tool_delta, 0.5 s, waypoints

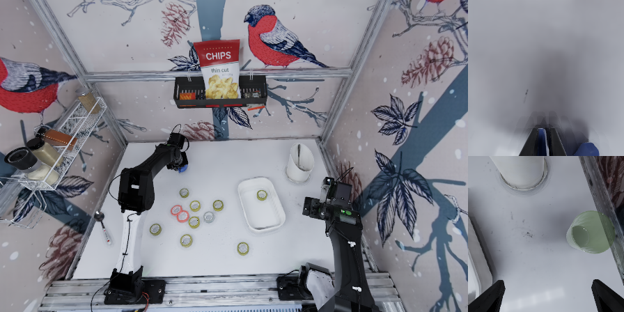R 319 743 362, 12 83 54, 97 1 -23, 85. L -299 868 673, -15 90 41, 95 1 33, 9. Camera 886, -1 77 64, 100 1 0

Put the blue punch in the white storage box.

R500500500500500500500 L452563392485502529491
